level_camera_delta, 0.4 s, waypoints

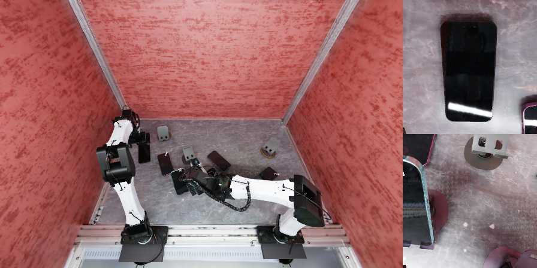R -2 737 335, -28 76 59, 86 -8 51, 95. L -350 766 553, -4 98 19, 97 0 23, 94. Camera 877, 1 77 64, 100 -1 0

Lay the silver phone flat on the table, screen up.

R450481472529515524501 L500500500500500500501
